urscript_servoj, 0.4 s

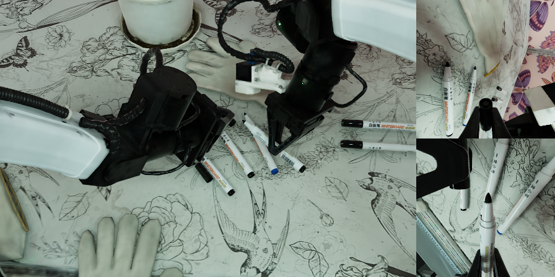R joints 27 116 85 -72 -25 -24, 259 -85 71, -37 29 -88, 66 -58 -47, 12. L joints -47 96 37 26 -2 -91, 298 0 75, 59 -59 -55, 40 -37 83, 13. Camera -108 -5 703, 51 4 -86, 7 -100 0
servoj([0.4793, 2.0169, 1.4913, -1.2521, -0.4406, -0.4143]) # right
rq_move(221) # right
servoj([-0.8201, 1.6724, 0.6397, 0.4489, -0.0300, -1.5830]) # left
rq_move(219) # left

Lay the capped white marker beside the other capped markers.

servoj([0.4811, 1.9816, 1.4714, -1.2659, -0.4731, -0.4337]) # right
rq_move(255) # right
servoj([-0.8257, 1.6850, 0.6460, 0.4928, -0.0720, -1.6128]) # left
rq_move(255) # left
